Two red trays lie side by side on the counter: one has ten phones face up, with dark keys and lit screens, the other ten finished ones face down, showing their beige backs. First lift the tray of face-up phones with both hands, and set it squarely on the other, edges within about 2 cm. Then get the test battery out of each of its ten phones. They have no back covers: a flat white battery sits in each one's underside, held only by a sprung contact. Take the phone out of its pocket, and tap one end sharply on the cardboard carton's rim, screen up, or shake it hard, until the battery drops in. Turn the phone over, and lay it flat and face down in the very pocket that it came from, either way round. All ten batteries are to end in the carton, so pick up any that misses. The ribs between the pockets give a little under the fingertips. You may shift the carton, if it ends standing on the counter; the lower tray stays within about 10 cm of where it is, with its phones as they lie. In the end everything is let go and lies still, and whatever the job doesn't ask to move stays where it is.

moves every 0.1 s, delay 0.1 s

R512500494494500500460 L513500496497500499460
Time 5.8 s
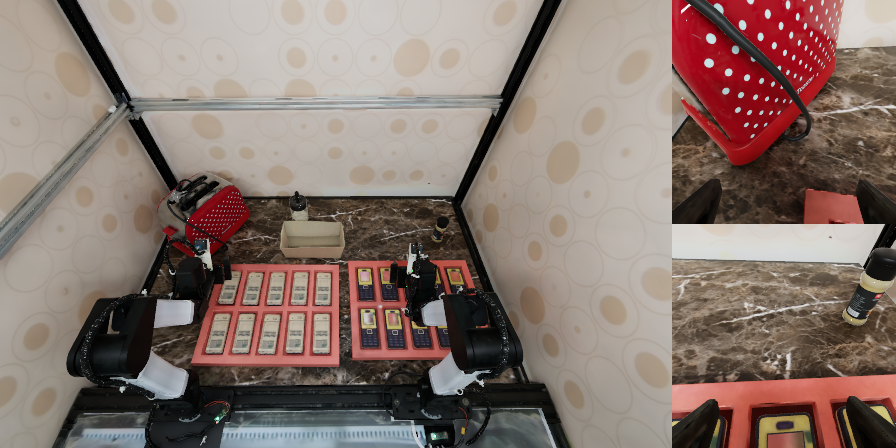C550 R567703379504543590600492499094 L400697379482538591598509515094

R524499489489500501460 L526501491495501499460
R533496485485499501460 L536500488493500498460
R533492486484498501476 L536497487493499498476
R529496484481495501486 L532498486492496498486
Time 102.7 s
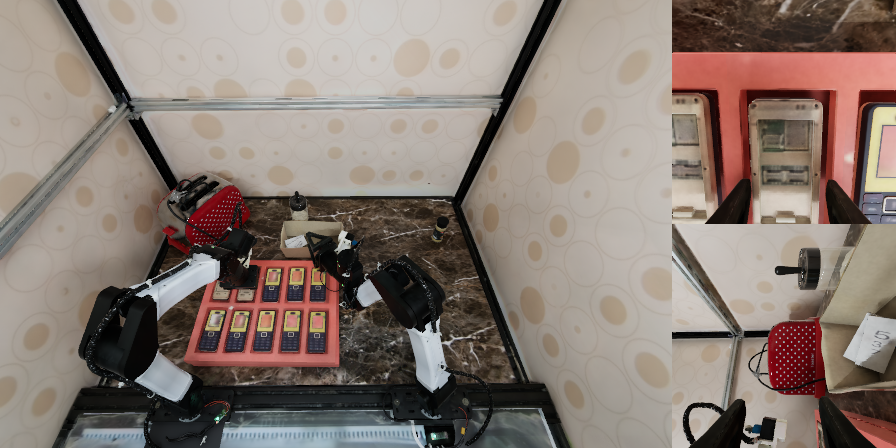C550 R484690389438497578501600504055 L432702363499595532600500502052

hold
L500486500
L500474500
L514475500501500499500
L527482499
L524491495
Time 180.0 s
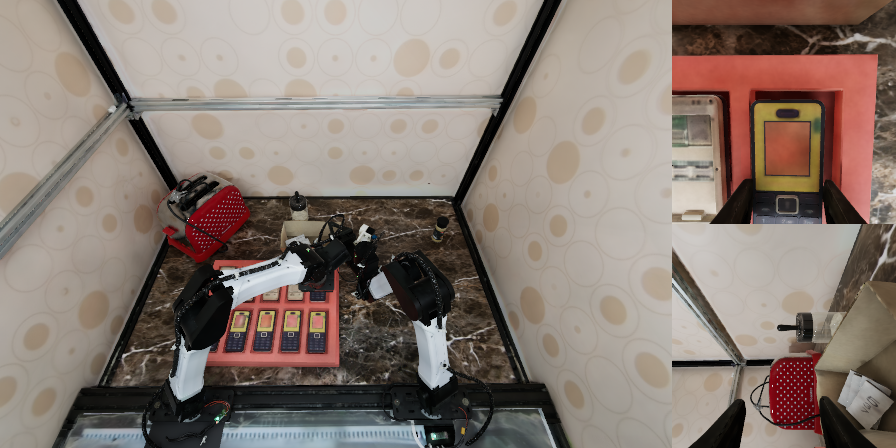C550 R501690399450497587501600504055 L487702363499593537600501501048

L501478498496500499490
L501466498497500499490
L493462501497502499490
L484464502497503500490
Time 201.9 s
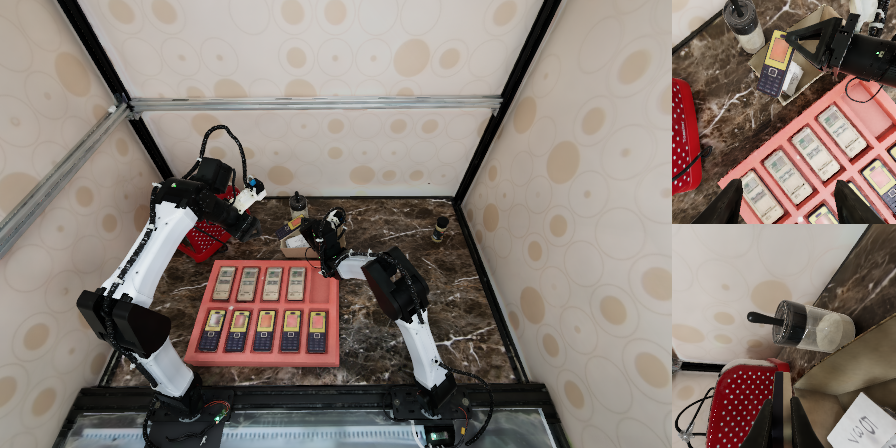C550 R479693411458519589531595494014 L444652379532586540578500438064

R502504500485508528490
R501503500492504514490
R501503500496502506490
R501503500498501503490
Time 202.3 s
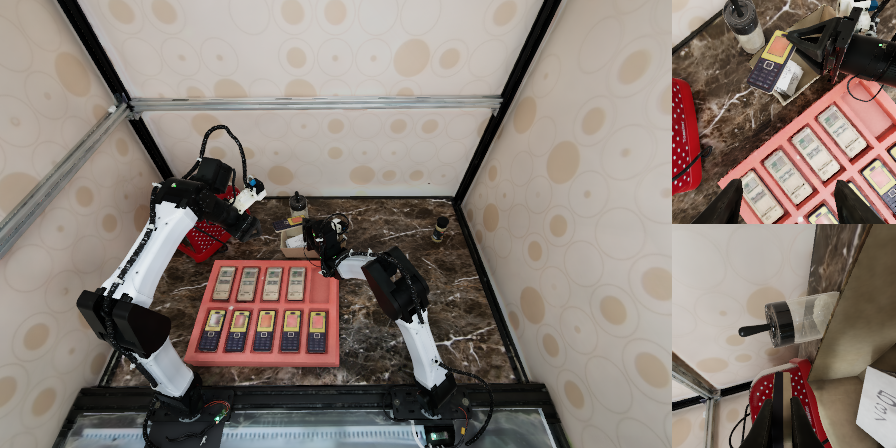C550 R479694410459521589501597477014 L444652379532586540578500438064

R501502499
R501503500
R501503499
R501502499
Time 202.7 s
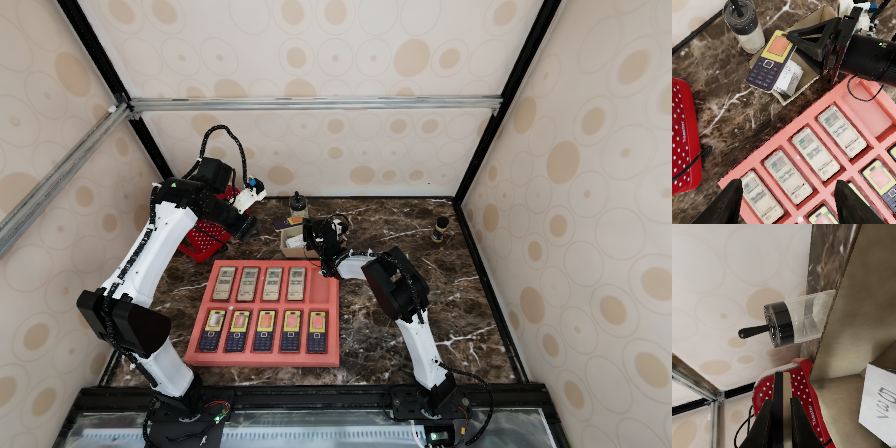C550 R479694410460522589499597476014 L444652379532586540578500438064

R501502499
hold
hold
hold
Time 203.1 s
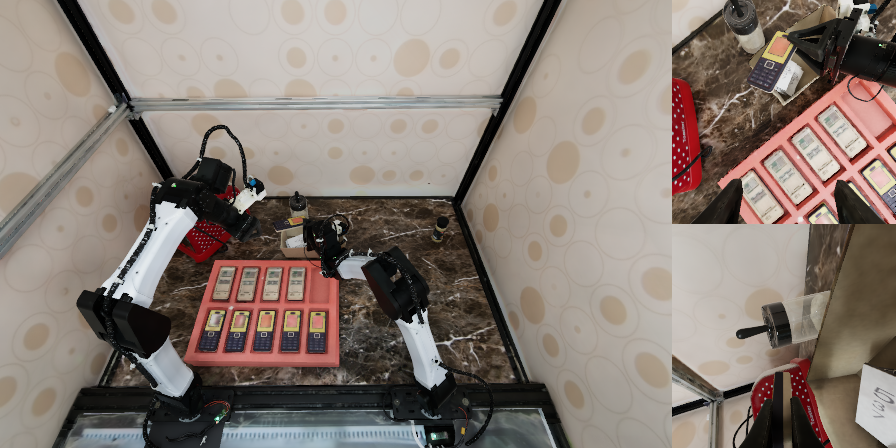C550 R479695410460522589499597475014 L444652379532586540578500438064

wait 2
R495489490503498497490
R490479480506496494490
R487467472509495493490
R486459477510495496490
R483451476512494497490
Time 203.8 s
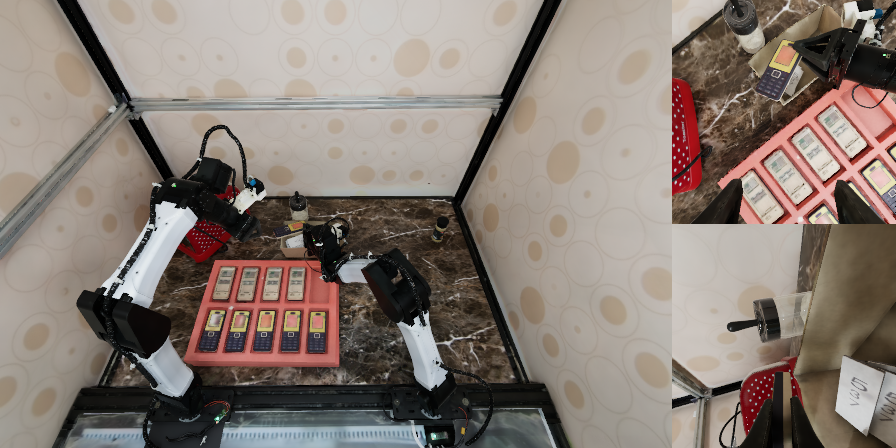C550 R479695405459524588507597477014 L444652379532586540578500438064

R484453475512494496490
R485456469512494494490
R487464475510495496490
R485464473511495496490
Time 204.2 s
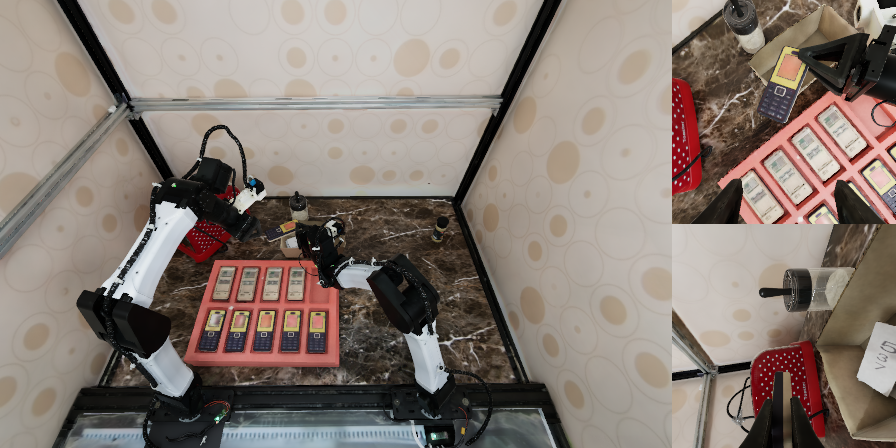C550 R474686398455518587513598486014 L444652379532586540578500438064

R485466471511495495490
R485469467515493491490
R483468466519490489490
R484469468522489488490
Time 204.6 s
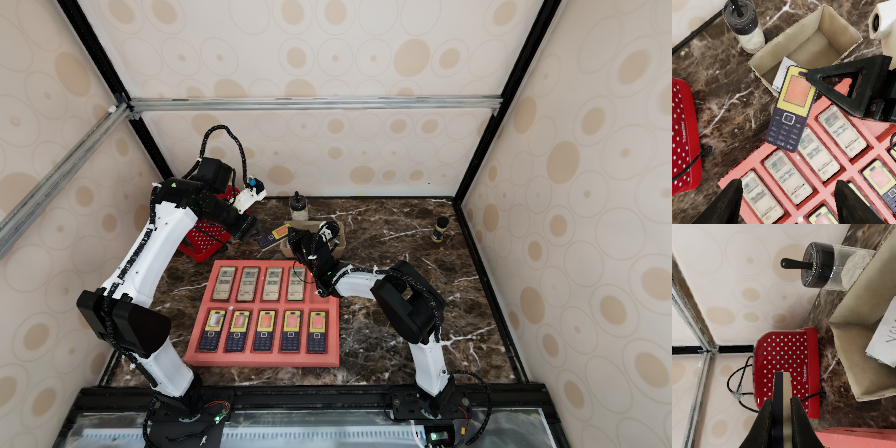C550 R471681389450515586522598496014 L444652379532586540578500438064

R484471469523488488490
R482472465524487488490
R479471461524485488490
R477469458525485488490
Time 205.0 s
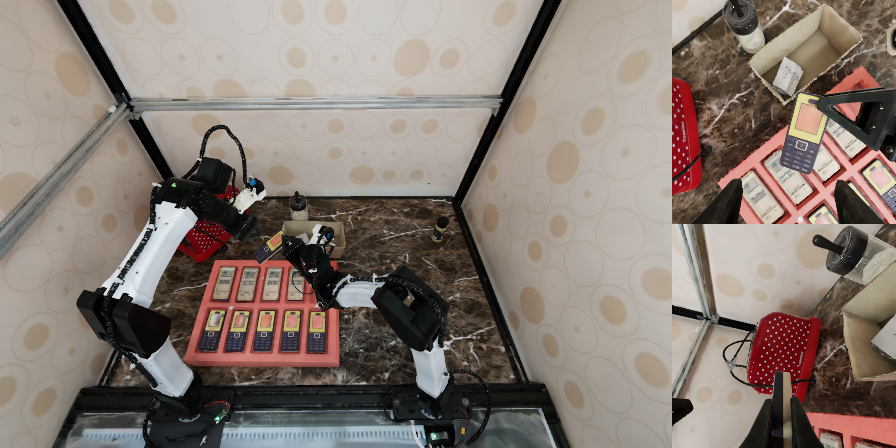C550 R468679381444508582536592515014 L444652379532586540578500438064

R477468458525484488490
R478469458525485488490
R479471458524485488490
R479473457524485488490
